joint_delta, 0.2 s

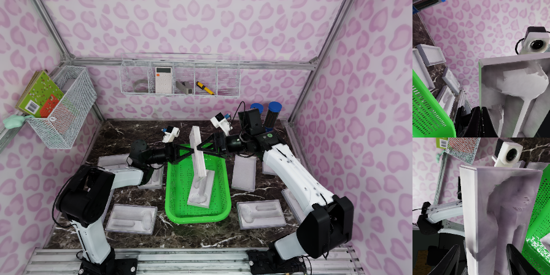R joints 18 85 80 -37 -60 29, 299 -48 325, 8 93 -35, 35 -35 -87, 53. L joints -22 109 54 69 64 -83, 347 -3 251, 5 -99 11, -34 9 94, 1. Camera -109 -32 876, 64 -4 -77, -5 -100 1

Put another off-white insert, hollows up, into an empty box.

R514497483555529544501 L500500500500500500499
